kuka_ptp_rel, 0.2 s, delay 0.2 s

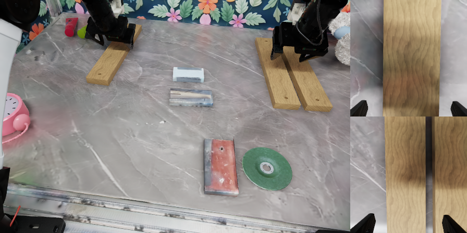R joints 8 110 83 -39 5 11, 451 -257 79, 39 -2 -92, -6 -100 0, 72. L joints -8 136 113 -41 1 0, 560 228 34, 42 -6 -91, -14 -99 0, 92. Camera -104 28 419, 69 1 -73, 4 -100 2

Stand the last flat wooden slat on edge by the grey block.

R: PTP_REL {A1 -0.01, A2 -0.19, A3 -0.06, A4 0.09, A5 -0.05, A6 -0.13}
R: GRIP(71.7)
L: PTP_REL {A1 0.02, A2 -0.04, A3 0.08, A4 -0.15, A5 0.01, A6 0.02}
L: GRIP(93.0)
